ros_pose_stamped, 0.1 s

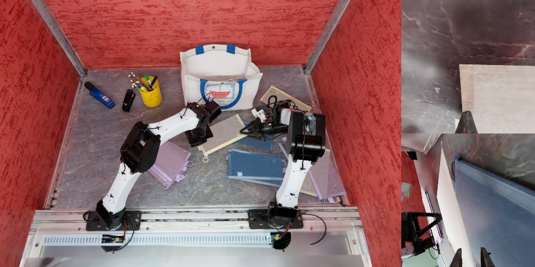R 361 -216 28, 11 85 -52, -6 -52 -85, 18. L 319 -21 16, 1 -1 -100, 38 -92 1, 0. Camera -142 -30 982, 47 0 -88, -1 -100 -1
right_pose: {position: {x: 0.3612, y: -0.2156, z: 0.0279}, orientation: {x: -0.870, y: 0.053, z: -0.032, w: 0.489}}
right_gripper: {position: 0.0184}
left_pose: {position: {x: 0.3193, y: -0.0208, z: 0.0164}, orientation: {x: 0.981, y: 0.195, z: 0.006, w: 0.005}}
left_gripper: {position: 0.0000}

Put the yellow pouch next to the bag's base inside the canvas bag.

right_pose: {position: {x: 0.3642, y: -0.2221, z: 0.0168}, orientation: {x: -0.865, y: 0.058, z: -0.035, w: 0.496}}
right_gripper: {position: 0.0000}
left_pose: {position: {x: 0.3148, y: -0.0189, z: 0.0075}, orientation: {x: 0.981, y: 0.194, z: -0.001, w: 0.001}}
